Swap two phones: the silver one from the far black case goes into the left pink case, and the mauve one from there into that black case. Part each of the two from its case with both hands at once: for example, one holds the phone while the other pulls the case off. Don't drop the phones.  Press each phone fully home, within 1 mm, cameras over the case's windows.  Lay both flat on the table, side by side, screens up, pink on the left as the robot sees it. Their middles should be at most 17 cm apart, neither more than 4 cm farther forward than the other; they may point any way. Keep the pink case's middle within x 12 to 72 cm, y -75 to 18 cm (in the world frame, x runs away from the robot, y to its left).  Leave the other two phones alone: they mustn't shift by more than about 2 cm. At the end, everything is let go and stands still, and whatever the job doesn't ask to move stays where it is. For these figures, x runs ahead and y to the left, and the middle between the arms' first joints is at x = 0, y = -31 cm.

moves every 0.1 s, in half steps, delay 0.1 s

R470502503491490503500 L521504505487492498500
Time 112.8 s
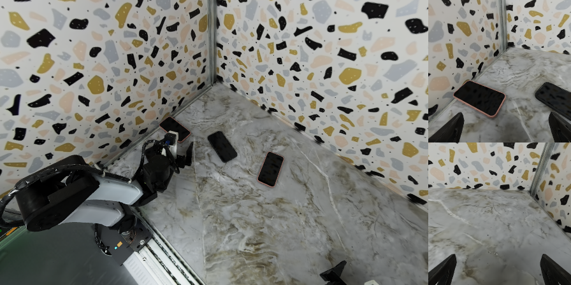C559 R599663242576524560563493423094 L467661350526521594596507472093

R439506505483478508500 L544508509476484495500
R439504505483478508500 L542502510478482494500
R429514506477474511500 L541506511472474493500
R419536504468472516500 L531528510463468499500
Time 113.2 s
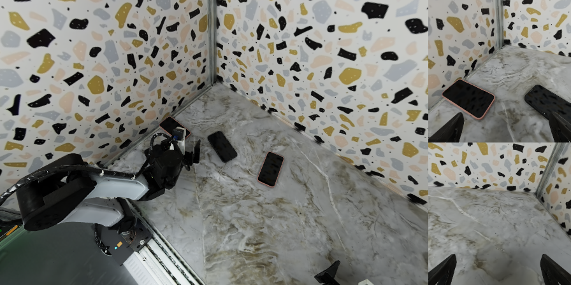C559 R593659242572525565569491428094 L475660352524527593597502474093

R431538502470474515500 L525526507467472500500
R425536499468474513500 L525526504466470502500
R419542499464472517500 L524532502463468502500
R429532500470476515500 L521524502470472503500
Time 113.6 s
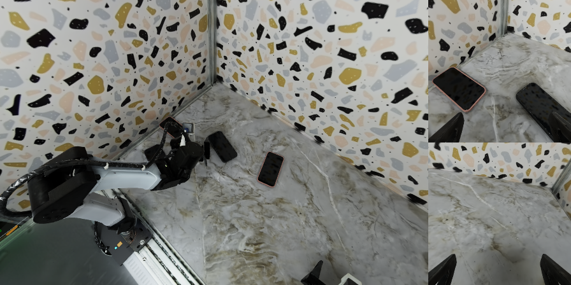C559 R582662243561537571578488439094 L483661354516542589599495485093

R431522502471474513500 L523522501469470502500
R428516505470472512500 L521524499465468503500
R436508508476476509500 L518520499470472503500
R432504506476474509500 L523520498469472502500
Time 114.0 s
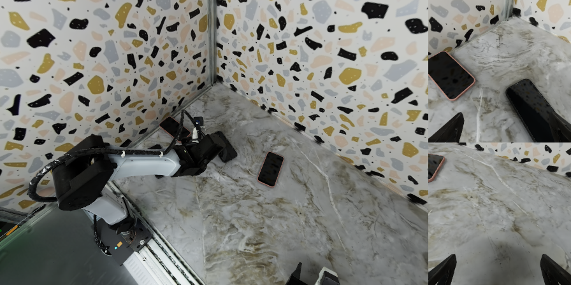C559 R570665244547550573587485453094 L491663356507556583600491498093

R426508503473472512500 L524526491463472504500
R438502503478476509500 L523522492467478503500
R432500503478476509500 L526522490465478503500
R425504502476474512500 L522526485462476503500
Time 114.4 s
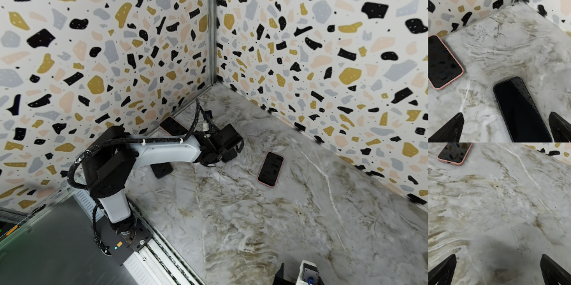C559 R559667245534560572594485468094 L499664359500567574599489511093

R435500503480478511500 L520522489467478503500
R435498503478480512500 L519526488463476504500
R428504502476478512500 L516528485459474506500
R436500502480480511500 L516522488467478506500
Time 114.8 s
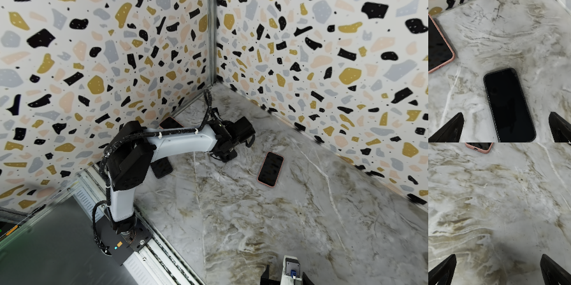C559 R548668246522570569598486484094 L507666360495578563597488522093

R433500502478480512500 L510530485464478506500
R428502502477478513500 L504534480459474508500
R438498503481482512500 L502528487464478506500
R435498503481480512500 L486542485463476507500
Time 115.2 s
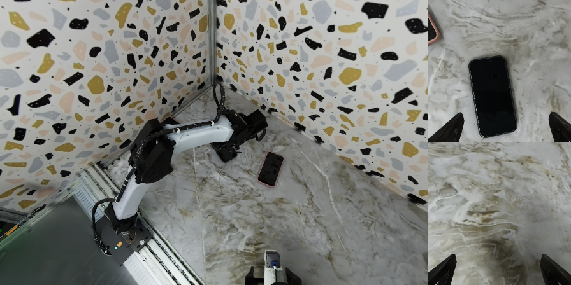C559 R537669247509578562599489499094 L515669361494586550594488533093

R438498501481482512500 L470550479463478510500
R436498502480480511500 L472550482464478509500
R453496500485486511500 L474540484473484509500
R463496499487490509500 L475522482481490509500
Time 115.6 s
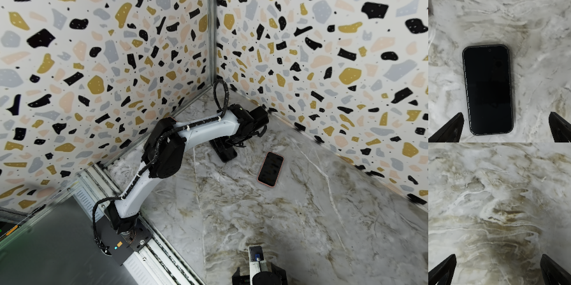C559 R527670248499583555599493511094 L516675361491593536590492543093

R466496499488490508500 L478508485488494508500
R463494502488490508500 L479502489491494508500
R466494502490490507500 L479502492494496508500
R470494500490492507500 L480500494495496510500
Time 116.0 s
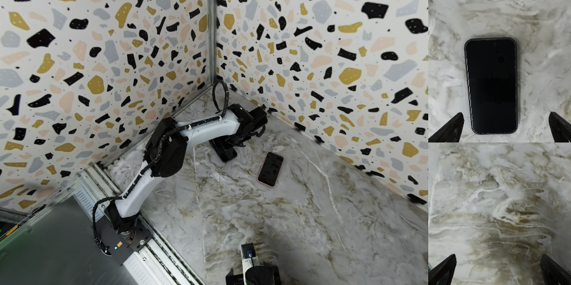C559 R523670248494586551598497517094 L515677360490594531589494545093

R475494499491494505500 L482504495495496510500
R475494499493494507500 L485504498497498508500
R475494499493494507500 L487504498
R479494501493494507500 L492502500
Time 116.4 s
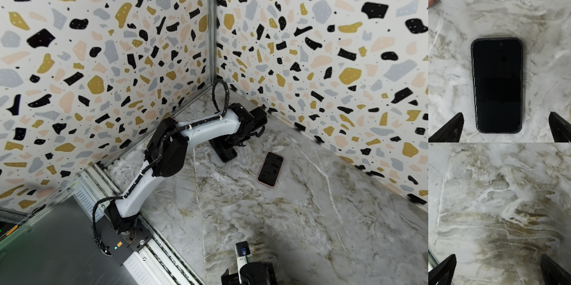C559 R519671248491588547598499521094 L513677359487595529588498547093

R483492502494496505500
R487492501
R492492500
R492492500
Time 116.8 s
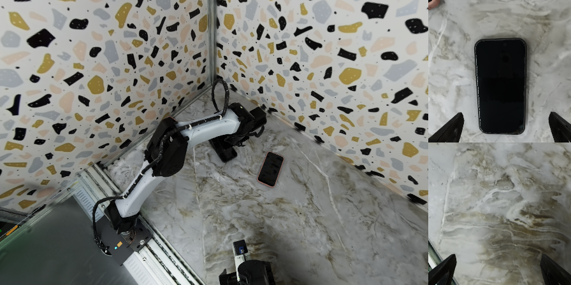C559 R518671248489588546597500523094 L513677359486595529588499547093

R493492498
R494492500
R494494500
R496496498
hold
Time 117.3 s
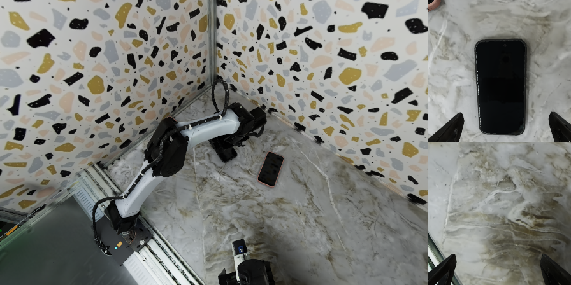C559 R517670248488588545597501523094 L513677359486595529588499547093

hold
hold
hold
hold
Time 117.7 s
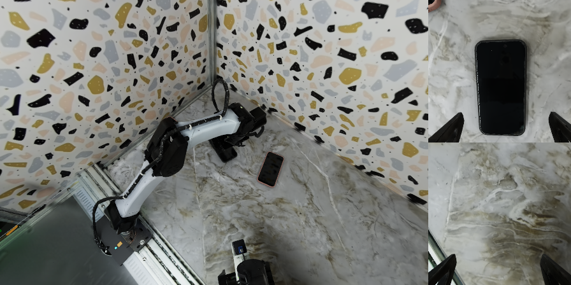C559 R517670248488589544597502523094 L513677359485594529588499547093

L496518501
L491532503
L490540504
L497530508
L505518512504502493500
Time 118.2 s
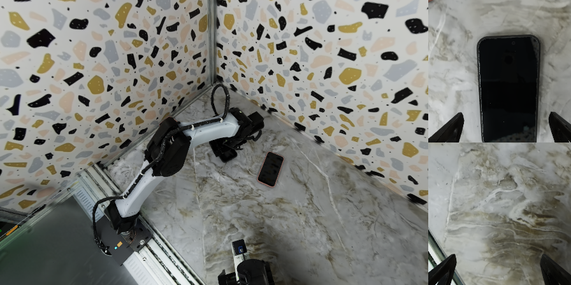C559 R517670248488589544597502523094 L510683358483595528588502547093

L507508510504502493500
L505508506503502494500
L507504507
L503504506
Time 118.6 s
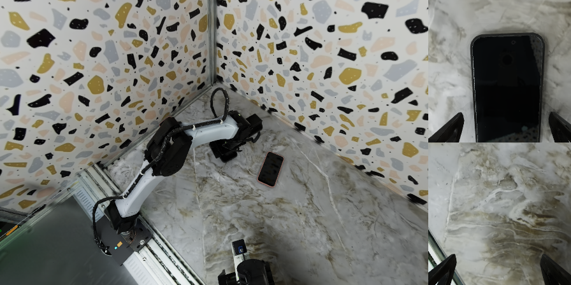C559 R517670248488589544597502523094 L511686359484594529588500547093

L503508506
L501512504
L501510504
L501508504
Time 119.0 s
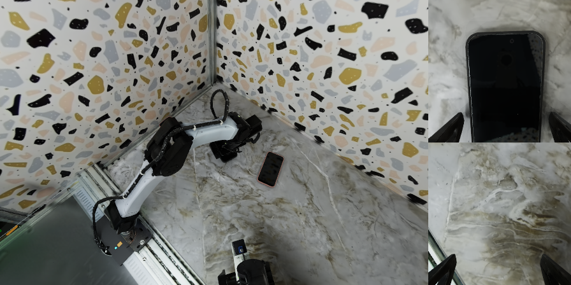C559 R517670248488589544597502523094 L511688359485594529588499547093

L500506503
L500502503
L497502503
hold
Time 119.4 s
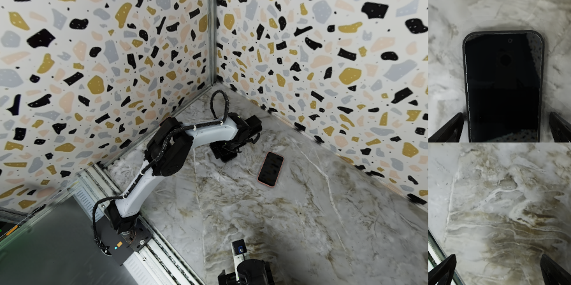C559 R517670248488589544597502523094 L511688359486594530588498547093

L499502501
L499502501
hold
hold
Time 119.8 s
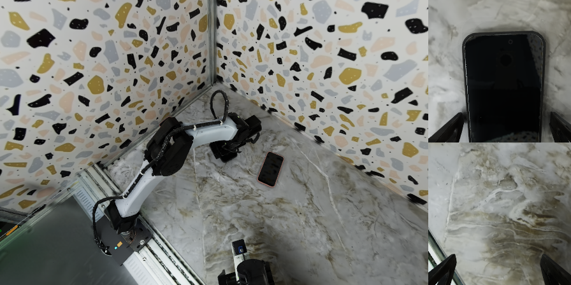C559 R517670248488589544597502523094 L511689359486594530588498547093

L500498500500502500467
L500498500500500500467
L499498499499500501483
L497498497499500501487
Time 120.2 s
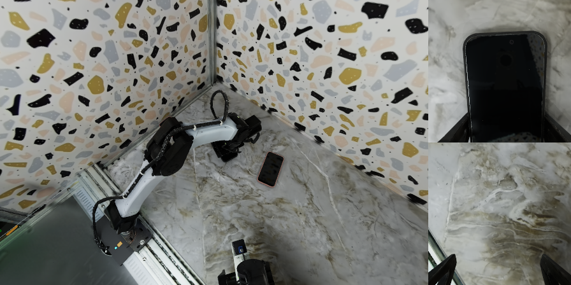C559 R517670248488589544597502523094 L511689360486594530589498546074

L499498499499500501487
L499498499499500501487
L499474499499508501490
L499450499499516501490
L491440481499532499490
L483432464500544497490
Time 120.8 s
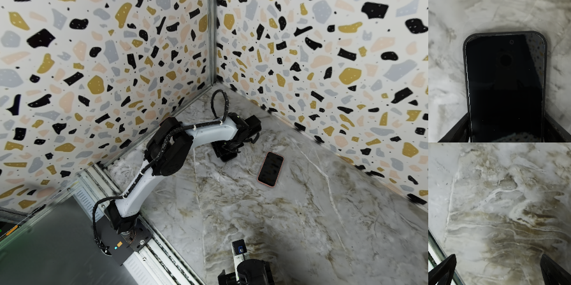C559 R517670248488589545597502523094 L510689359485594529590501543074

L480434453502552493490
L496442455505556487490
L508454462506558483490
L514464459508560482490
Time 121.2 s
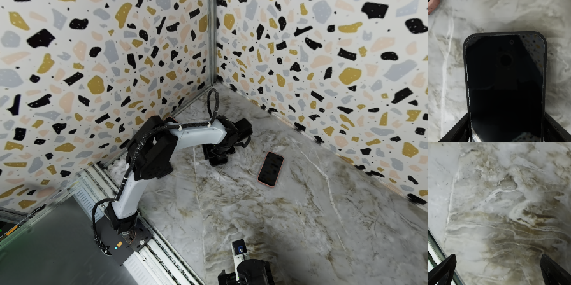C559 R517670248488589545597502523094 L501684351487595528597507522074

L518466458508562482490
L518464458509562481490
L523462463508560479490
L523464463508560479490
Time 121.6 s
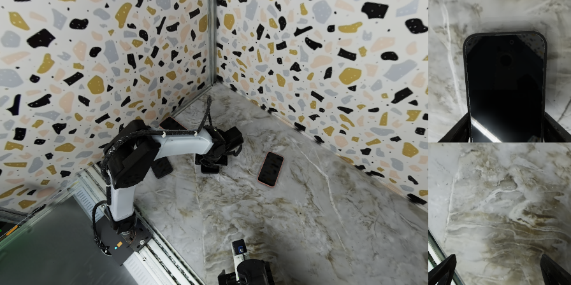C559 R517670248488589545597502523094 L496684341495596527600507493074

L523464463508560479490
L520468460508562479490
L520468460508562479490
L523468460508562479490
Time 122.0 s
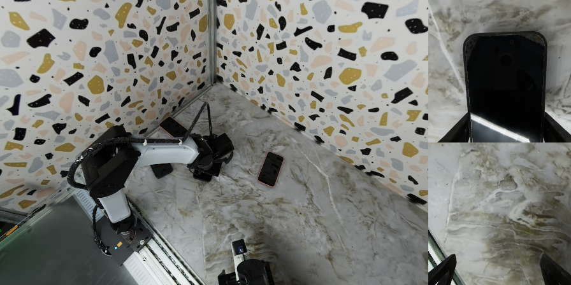C559 R517670248488589545597502523094 L492684332504597525594505466074

L524468461506562478490
L523468460505562479490
L521470458505562479490
L521470458505564479490
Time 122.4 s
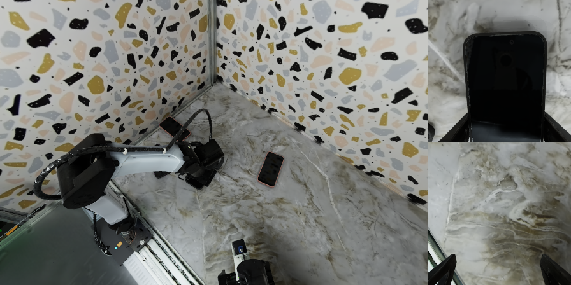C559 R517670248488589545597502523094 L487683324512597520581503442074

L523472457505564479490
L523472457505564479490
L524472458505564479490
L523472457504564477490
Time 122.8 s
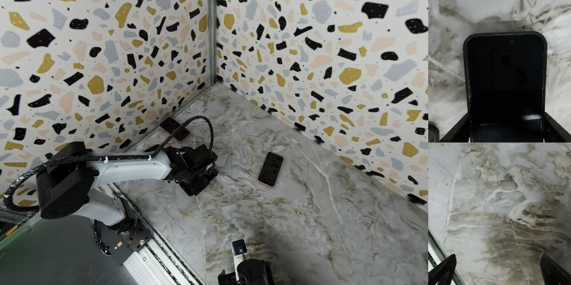C559 R517670248488589545597502523094 L483683317518597514561500421074

L521474458504562477490
L520476457502564479490
L518476458504564480490
L517476457502564482490
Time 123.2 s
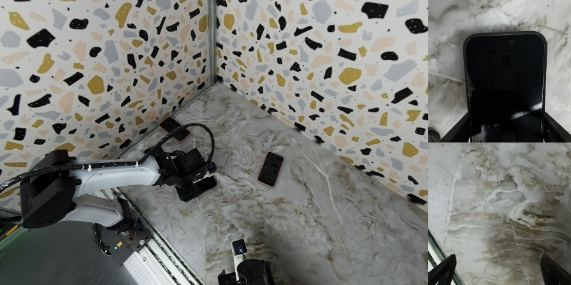C559 R517670248488589545597502523094 L480682310523597507537498407074

L513478455502564482490
L512480454499564482490
L510480452498564483490
L510480452498564483490
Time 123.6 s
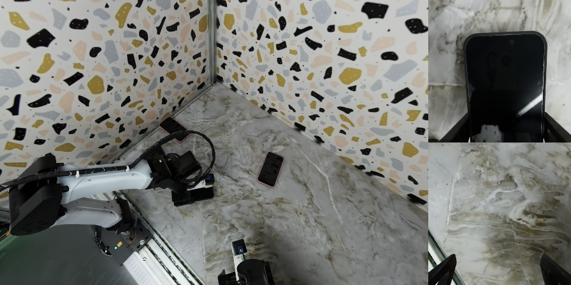C559 R517670248488589545597502523094 L476682304525597499509497400074

L510480452498564483490
L509482454498564483490
L509482454496564484490
L509482454495564483490
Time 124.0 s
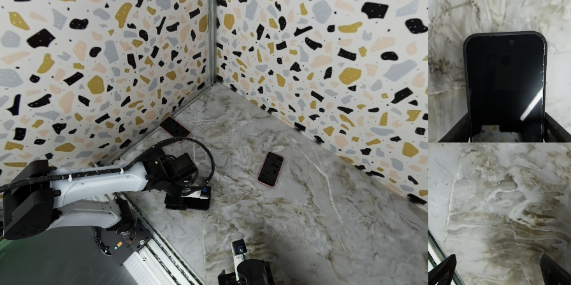C559 R517670248488589545597502523094 L473681299523597491481495402074

L509482454495564483490
L509482454495564483490
L509488454495564483490
L507492452493564484490
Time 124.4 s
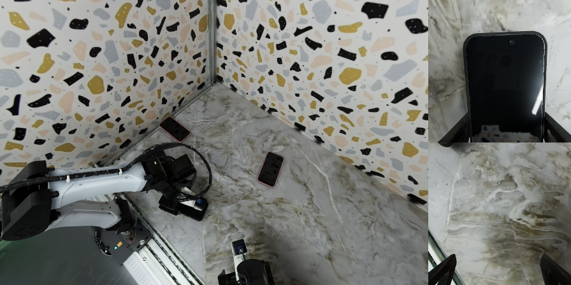C559 R517670248488589545597502523094 L470681294520597484455494411074

L509504454492564483490
L507514455492562486490
L510512464491548487490
L517510468491542484490
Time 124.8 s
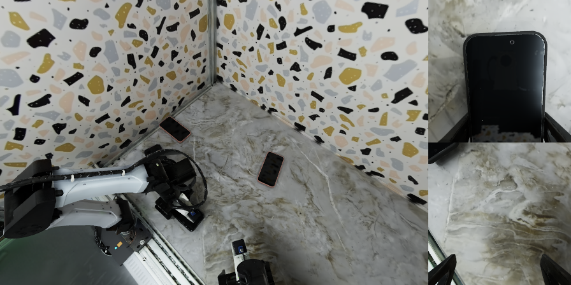C559 R517670248488589545597502523094 L467684290514596477432492427074

L521506472492536483490
L521508472492534483490
L521508472492530483490
L523502475492524483490
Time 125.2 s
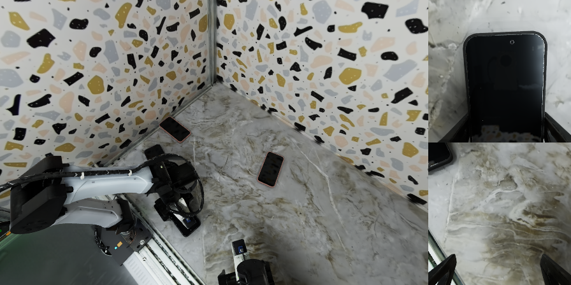C559 R517670248488589545597502523094 L465686288509596474421491439074

L525504480491522484490
L526506481491520484490
L523510481491522487490
L519506482492518488490
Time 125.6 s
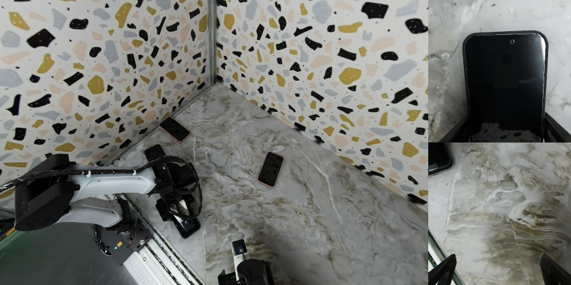C559 R517670248488589545597502523094 L466688288510596474416494447074

L516502482490512490490
L513502482490508490490
L513502482490506493490
L512502481490506493490
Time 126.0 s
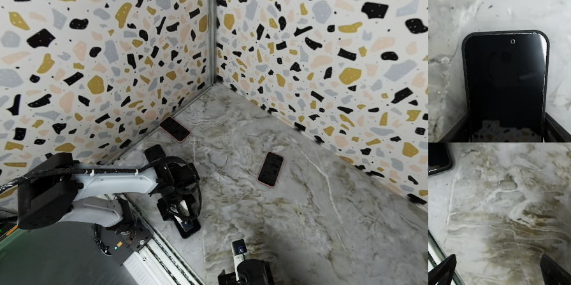C559 R517670248488589545597502523094 L467689288510596473413495450074

L512502481490506493490
L513502482490506493490
L513502482490506493490
L513502482490506493490
L512502481490506493490
L512502481490504493490
L512502481490504493490
L512502481490504493490
L512502481490504493490
L509502481490504493490
L509502481490504493520
L509502481489504494520
L509502481492504494515
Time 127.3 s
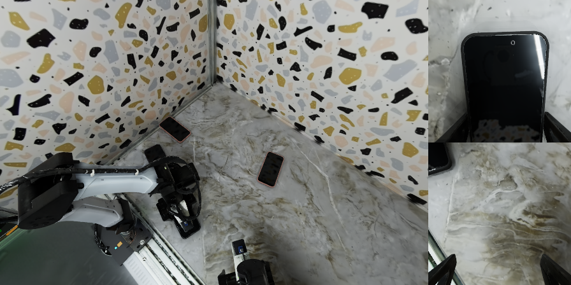C559 R517670248488589545597502523094 L467689288510595472413495451085

L500500500500500500500
L500500500
hold
hold
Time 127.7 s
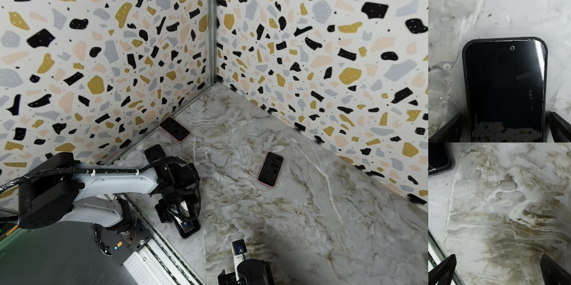C559 R517670248488589545597502523094 L468689287511595471412496452092

L497482500497500500500
L497464500494500497500
L485450519
L477436540496498496500
L483448535493470504500
L491464514487444515500
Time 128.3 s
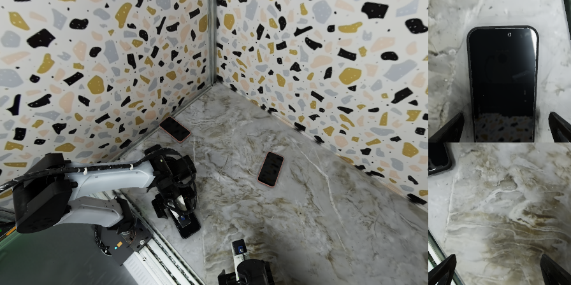C559 R517670248488589545597502523094 L465684291512595470414495449092

L496480496479408528500
L503482497476376536500
L508482500475356540500
L510482502473344544500
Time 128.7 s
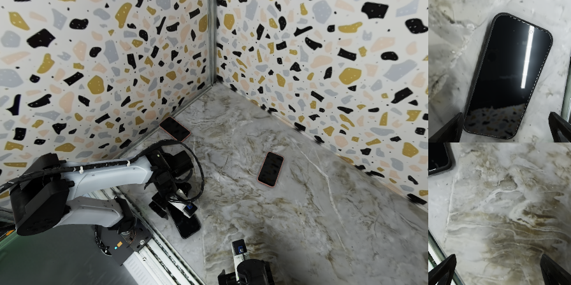C559 R517670248488589545597502523094 L463682291511594467443479421092

R485502514500496500500 L511482503473340544500
R469504529500492500500 L511482503473336544500
R456504541500488500500 L513484505473336544500
R453502549503488500500 L513484505473334544500
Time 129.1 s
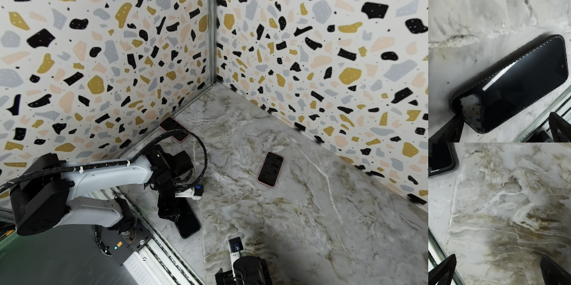C559 R514670250487589543597502526094 L465682291513593465517463408092

R453500549503490500500 L513484505474334546500
R453500549503490500500 L511484506473334547500
R454502548503490500500 L511484506474334546500
R456504547501490501500 L511484506474334546500
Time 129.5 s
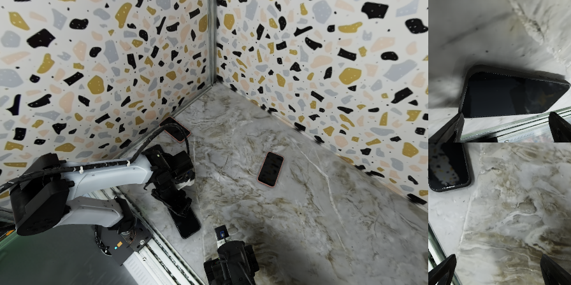C559 R506671258484589542594502533094 L466682291517593466582468453092

R455504545501488501500 L510484507477348543500
R455504545501488501500 L510486507479362539500
R468504530501490501500 L510490507491396528500
R483502514500494500500 L510494507499424520500
